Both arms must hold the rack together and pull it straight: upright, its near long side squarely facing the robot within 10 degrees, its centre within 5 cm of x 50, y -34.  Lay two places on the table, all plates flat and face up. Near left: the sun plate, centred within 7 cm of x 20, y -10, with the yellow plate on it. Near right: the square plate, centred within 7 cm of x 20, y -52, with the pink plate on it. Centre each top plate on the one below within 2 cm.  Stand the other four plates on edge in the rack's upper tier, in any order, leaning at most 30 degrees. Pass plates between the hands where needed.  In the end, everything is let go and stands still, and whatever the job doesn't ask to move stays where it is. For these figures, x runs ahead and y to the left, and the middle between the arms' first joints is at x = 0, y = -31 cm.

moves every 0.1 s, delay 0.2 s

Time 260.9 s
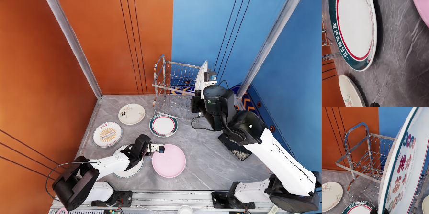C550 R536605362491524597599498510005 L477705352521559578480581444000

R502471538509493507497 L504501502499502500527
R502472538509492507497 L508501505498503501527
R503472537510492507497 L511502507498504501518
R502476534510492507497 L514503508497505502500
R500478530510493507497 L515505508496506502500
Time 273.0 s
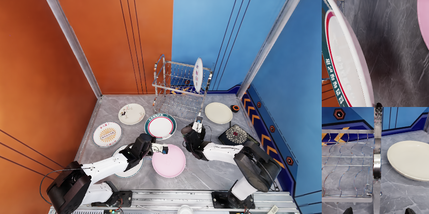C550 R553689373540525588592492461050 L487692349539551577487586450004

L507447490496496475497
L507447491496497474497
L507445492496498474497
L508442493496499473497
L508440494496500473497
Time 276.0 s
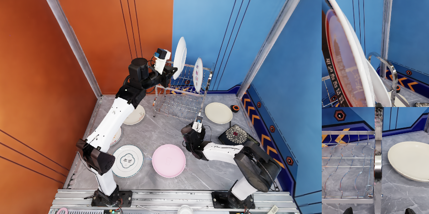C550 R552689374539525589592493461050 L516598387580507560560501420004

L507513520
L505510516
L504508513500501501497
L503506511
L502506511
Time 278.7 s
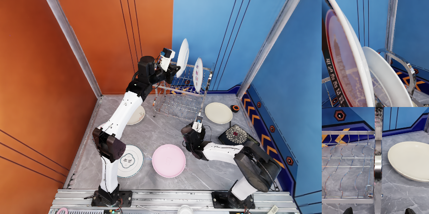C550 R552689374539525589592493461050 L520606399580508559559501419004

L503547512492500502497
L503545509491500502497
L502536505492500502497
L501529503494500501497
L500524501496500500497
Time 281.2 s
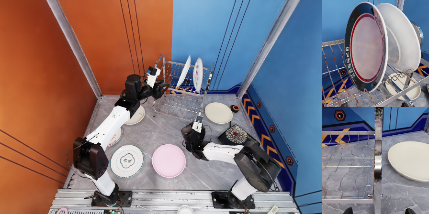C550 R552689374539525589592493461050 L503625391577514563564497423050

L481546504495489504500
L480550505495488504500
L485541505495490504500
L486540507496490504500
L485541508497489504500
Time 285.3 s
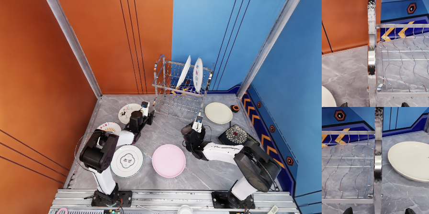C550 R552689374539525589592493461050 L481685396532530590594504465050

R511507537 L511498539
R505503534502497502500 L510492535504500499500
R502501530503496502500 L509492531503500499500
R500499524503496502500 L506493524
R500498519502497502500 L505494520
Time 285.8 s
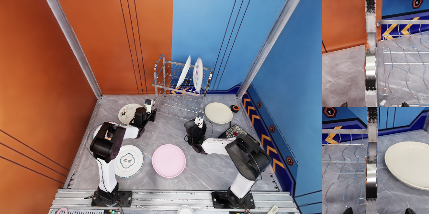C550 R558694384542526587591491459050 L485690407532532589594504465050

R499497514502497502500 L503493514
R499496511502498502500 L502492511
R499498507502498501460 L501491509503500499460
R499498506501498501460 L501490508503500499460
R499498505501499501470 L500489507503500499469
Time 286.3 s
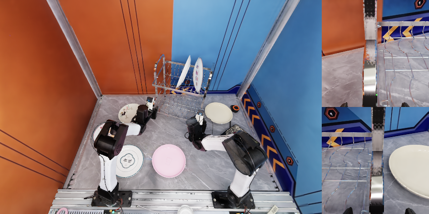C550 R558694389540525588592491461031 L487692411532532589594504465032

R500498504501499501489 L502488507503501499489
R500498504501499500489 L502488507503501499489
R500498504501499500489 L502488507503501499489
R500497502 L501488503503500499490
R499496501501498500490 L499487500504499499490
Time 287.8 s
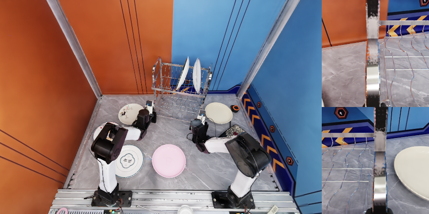C550 R559694387530526592595493471012 L485692402523533591597503474012

R499495488501490500490 L493488467504490500490
R498495488501490500490 L493487467504490500490
R498495488501490500490 L493487467504490500490
R498495488501490500490 L494488467504490500490
R497495489501491500490 L493488469504491500490
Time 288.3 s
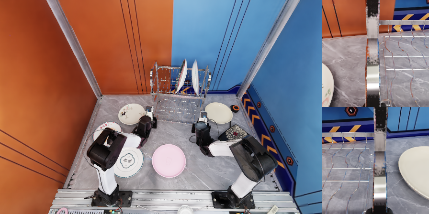C550 R559694384520526594598493481012 L484692392514533593599503484012

R497495490501492500490 L494487472504492500490
R497495490501493500490 L494487475504493500490
R498495492502494500490 L495487482504494500490
R498495492502495500490 L495488484504495500490
R498496493502495500490 L495488485504495500490
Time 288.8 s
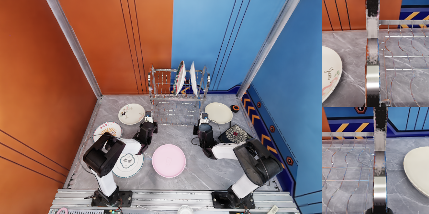C550 R559694382513526596599493489012 L484692384507533594600503492012

R498497492502495500490 L495489483504495500490
R498497492502495500490 L495489484504495500490
R498498491501496500490 L495490484504495501490
R499499491501496500490 L495491484504496501490
R500499492501497500490 L495491486504496501490
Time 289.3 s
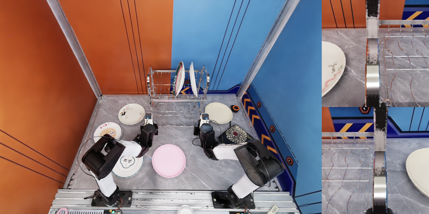C550 R559694382510526596599493492012 L484692381503533594600503495012

R500499492 L495491488504497501490
R500499493 L496490490504498501490
R500499493 L496490491503498501490
R500499493 L496490491503498501490
R500499493 L495490491503498501490
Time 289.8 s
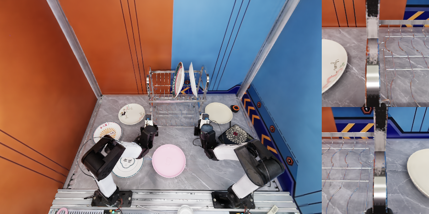C550 R559694382508525596599492493012 L484692380502533594600503497012

R499499495 L495490494503498501490
R499499498 L495491498503498501490
L496491501503499501490
L497492502503499501490
L497492502503499501490
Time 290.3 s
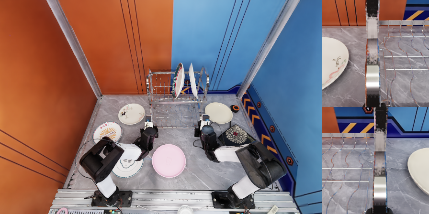C550 R558694380507525596600493495012 L484692377501533594600503497012

L499492502503499501490
L499492502503499501490
L499492502503499501490
L498492502503499501490
L499493502
L499493502
L499494502
L499494502
L499495501
L500496501
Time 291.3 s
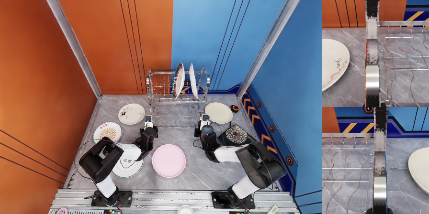C550 R558694380507525596600494495012 L483691377501532595600504497012

L499497501
L499497501
L499497501
L500497501
L500497501
L500497501
L500497501
L500497501
L500497501
L500497501
R500499501500500499534 L500498501501500499534
R500499501500500499534 L500497501501500499534
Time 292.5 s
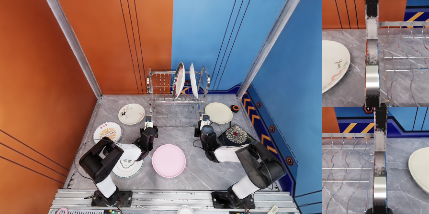C550 R558694380507525596600494495012 L483691377501531595600505497012

R500499501500500502525 L502503500499501498525
R500499501500502506500 L507530497489505500500
R500499501500502507500 L508546495484507503500
R499499500500502507500 L508547495484507504500
R500500500500502507500 L507543495485506505500
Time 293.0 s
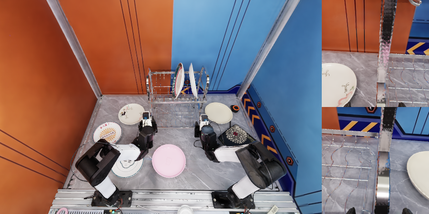C550 R558694380507525597599486497045 L481679379496516599600500504044

R501499491500501505500 L505531484487505504500
R501496482500501503500 L502519474490504504500
R502495470 L501509462492503504500
R502501460497501499500 L502499454494502503500
R504510466494501498500 L500497462496500503500
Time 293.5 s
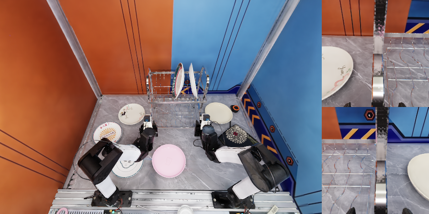C550 R557688378506520598600494495045 L483688374501527596600502499044

R513519469490503491483 L496506465492499507483
R521527469486505485483 L493517465488498511483
R526534470482506479490 L493523463485499514490
R529537474480506475500 L492526463484500516500
R531541478478506472500 L489530466482500518500
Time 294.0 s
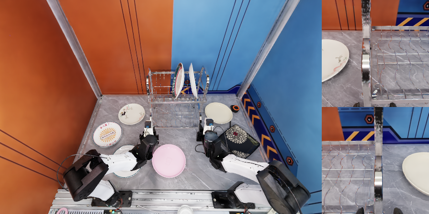C550 R560685367509523597599491493028 L486684361504532595600503495028

R531541480477505471500 L489530467482500520500
R531536482477504472500 L489527468482501521500
R531530484478504473500 L490521469483501520500
R531525485479503474500 L488518469483501520500
R530523484479503474500 L486517468483501521500
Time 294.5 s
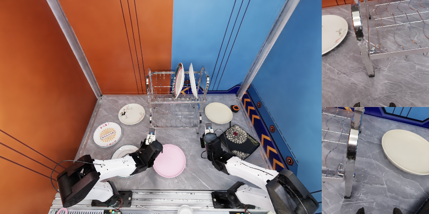C550 R568694361521538590593465493028 L486693351501548588598517490028

R530523483477502475500 L483517466482502523500
R530522482477502475500 L482517464482503524500
R531522481475501476500 L480518462481503525500
R531524479474501475500 L478519460479503526500
R531524478472500476500 L476518459478503527500
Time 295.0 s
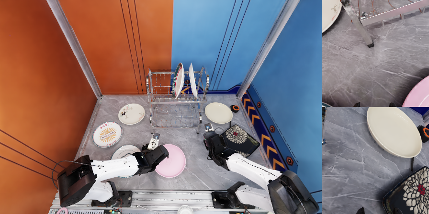C550 R578698357536550579581442500028 L486698341493563577592534480028

R531524476472500476500 L473516458478503528500
R531522475471500477500 L471513456478502528500
R531521473470500478500 L469511455478502529500
R530519473470499479500 L467508455478501530500
R529518472471499481500 L465504457480500529500
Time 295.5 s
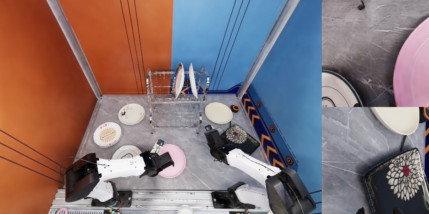C550 R587702351548560564568428516028 L484703329481576563581548467028

R523516475476499485500 L467501465484500525500
R519514477479499487500 L467497469487499524500
R516512479481499489500 L468495472488499523500
R515511481482499489500 L470494474489499522500
R515510482484499490500 L470493476490499521500
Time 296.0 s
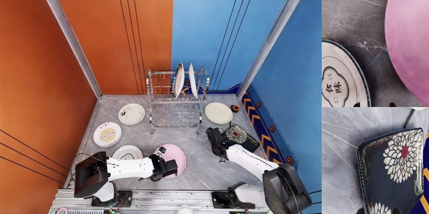C550 R593704347555566552559426531028 L481706319467580550571556458028

R512510484486499491500 L472492481492500518500
R511509485488500492500 L472491483493500518500
R509508487489500493500 L473491484494500518500
R509507488490500494500 L474490483494500519500
R508507488491500494500 L473490483493500519500
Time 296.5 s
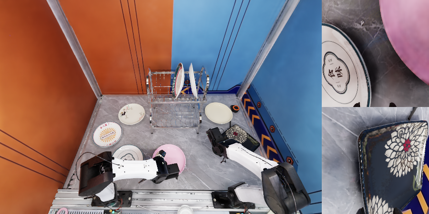C550 R595705345557567548557426536028 L479707314460580545567559454028

R508508488491500494500 L473489484494500518500
R507507489492500495500 L474489487495500517500
R505505492494500496500 L475489489496500515500
R503502495497500498500 L476489491496500515500
R502502497 L476488492497500514500
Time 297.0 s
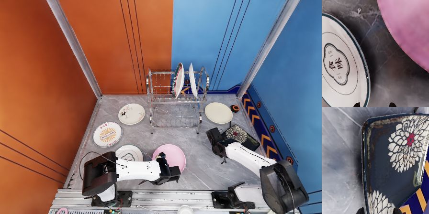C550 R596706343559568543554426541028 L478708312456579542564561453028

L477488492497501514500
L477489492497501514500
L478489493497501513500
L480490494497500512500
L483491496498500510500
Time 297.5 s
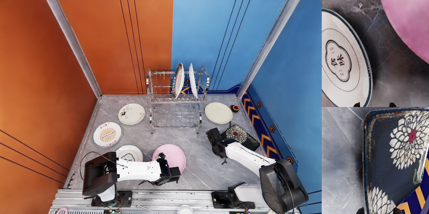C550 R597706342560568542553427542028 L476707311453578541562562452028

L486493497498500508500
L489495497499500506500
L493497498499500504500
L496498499
hold
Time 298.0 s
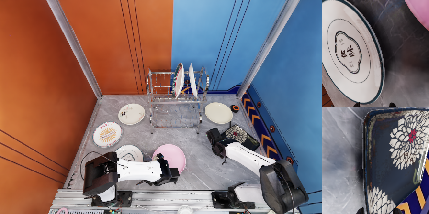C550 R597706342560568542553427543028 L473705310447575540557566451028

hold
hold
hold
R505508503 L497510504
R509517505 L492520508
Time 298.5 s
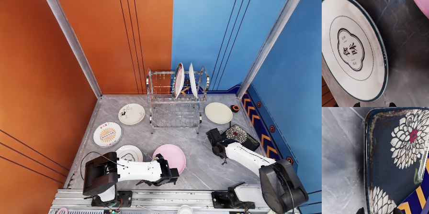C550 R597706342560568542553427543028 L472705310446574539556567451028

R513524507 L489529511
R511527511 L488533514
R509524514 L492530515502502498500
R506520517502497502500 L495526516502503497500
R503515517502497502500 L497520514503503497500
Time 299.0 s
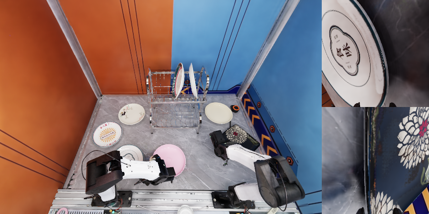C550 R604715342563567539553426542028 L467713312443574537555567451028

R501512515502497502500 L498516513503503497500
R499509512502497503500 L499512511503503498500
R498507508501498503500 L499509510502503498500
R497506506500498502500 L500506509502502499500
R496505505500498502500 L500504507
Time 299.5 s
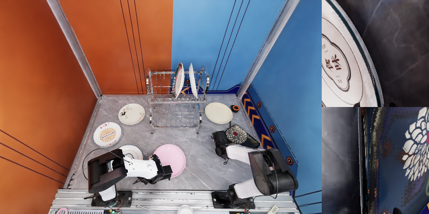C550 R606718345562566541553425541028 L465718314445575538556566451028

R496505504500498502473 L499503506502502500473
R496504503500498502473 L499503506502502500473
R497503503500499502491 L499503505502502500490
R497503503500499502493 L501505503500501498491
R497503502500499502493 L503505501500500497491
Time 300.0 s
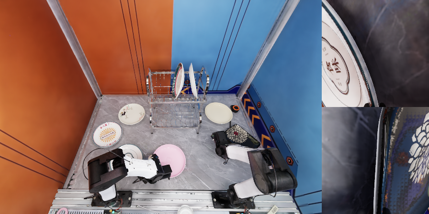C550 R606719346562567542552426541008 L465718315445573540554568451010

R497502502500499502493 L505505500499499496492
R497497503 L503501498499499499492
R497491503 L501497497499499502492
R497482504 L497489496500500507492
R497474504 L493481496501500512492
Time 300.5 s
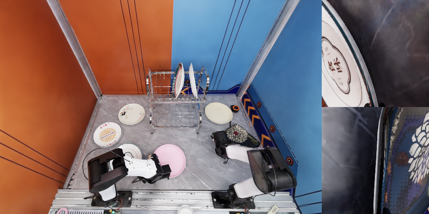C550 R606719346562566542552425541008 L464718316444572542552570451009

R497462502 L491465497504501516492
R499452501 L489452498507502520493
R502459501502501498493 L494445502511502516494
R504471500502501497494 L498442506515503511500
R507479501503502495495 L494438509517504512500
